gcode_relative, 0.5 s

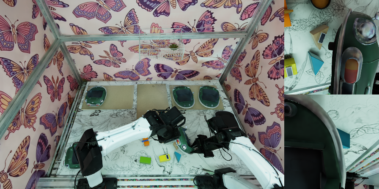R 141 -181 111, 2 60 -80, -99 -11 -10, 19. L 183 -83 178, 11 -45 -89, 16 -87 46, 32. Camera -116 61 883, 63 1 -77, -1 -100 -2

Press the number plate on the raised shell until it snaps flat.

T1 G91 G1 X1.4 Y0.3 Z0.3 A0.1 B-0.4 C0.0 S0.0
T2 G91 G1 X-1.2 Y1.0 Z1.7 A0.3 B-0.7 C0.5 S32.0
